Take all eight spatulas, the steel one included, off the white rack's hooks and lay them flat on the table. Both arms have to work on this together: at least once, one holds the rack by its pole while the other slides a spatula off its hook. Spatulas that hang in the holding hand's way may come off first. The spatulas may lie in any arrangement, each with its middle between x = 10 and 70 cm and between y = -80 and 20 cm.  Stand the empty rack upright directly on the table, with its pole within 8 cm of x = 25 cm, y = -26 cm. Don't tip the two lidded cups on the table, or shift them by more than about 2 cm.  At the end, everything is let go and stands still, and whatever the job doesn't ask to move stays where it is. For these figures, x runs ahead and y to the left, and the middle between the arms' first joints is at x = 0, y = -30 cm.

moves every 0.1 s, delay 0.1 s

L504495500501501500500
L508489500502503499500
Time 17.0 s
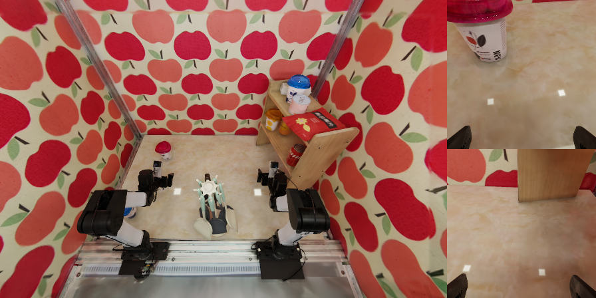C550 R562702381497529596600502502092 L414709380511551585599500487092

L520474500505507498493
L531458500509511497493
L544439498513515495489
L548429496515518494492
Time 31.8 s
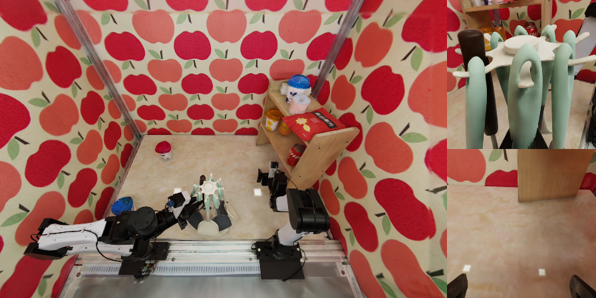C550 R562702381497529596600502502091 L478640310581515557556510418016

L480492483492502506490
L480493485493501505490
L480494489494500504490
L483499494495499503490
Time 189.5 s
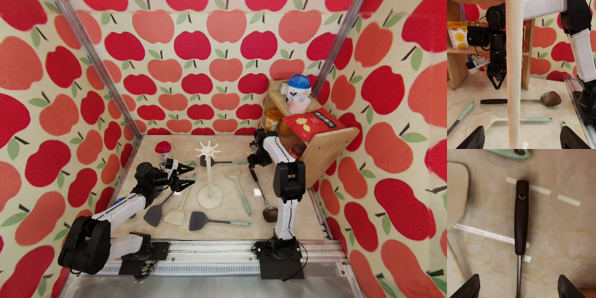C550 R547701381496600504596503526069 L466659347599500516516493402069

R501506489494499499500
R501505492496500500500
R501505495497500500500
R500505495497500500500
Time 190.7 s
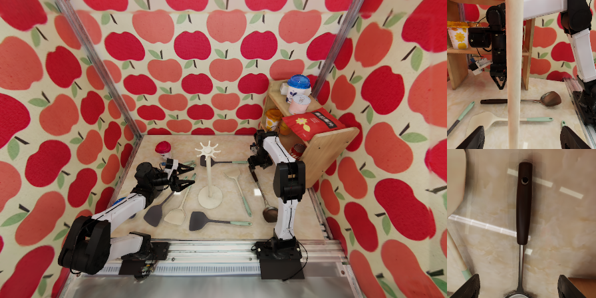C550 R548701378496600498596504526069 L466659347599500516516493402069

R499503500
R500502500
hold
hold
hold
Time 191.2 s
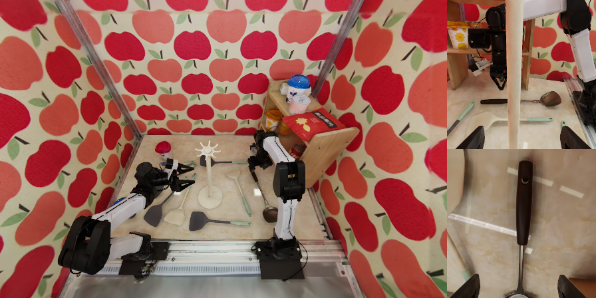C550 R548701378496600498596504526069 L466659347599500516516493402069

hold
hold
hold
hold
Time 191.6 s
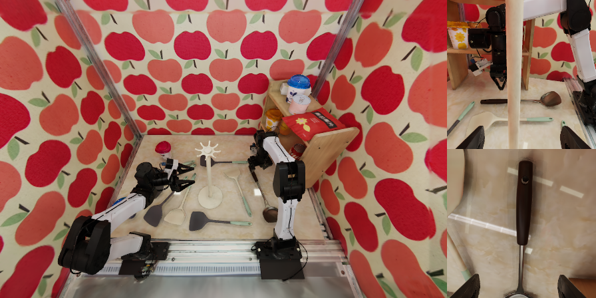C550 R548701378496600498596504526069 L466659347599500516516493402069

hold
hold
hold
hold
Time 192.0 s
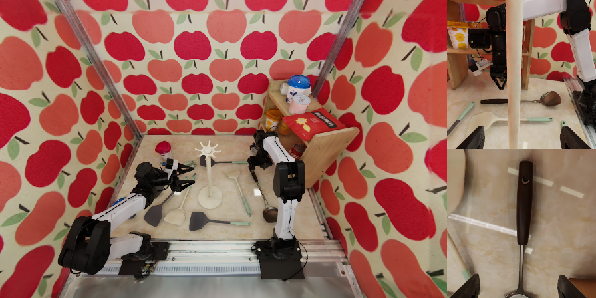C550 R548701378496600498596504526069 L466659347599500516516493402069

hold
hold
hold
hold
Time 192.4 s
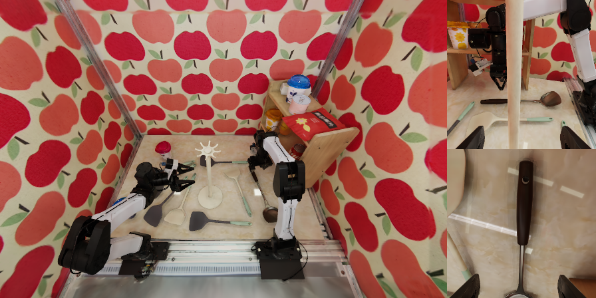C550 R548701378496600498596504526069 L466659347599500516516493402069

done
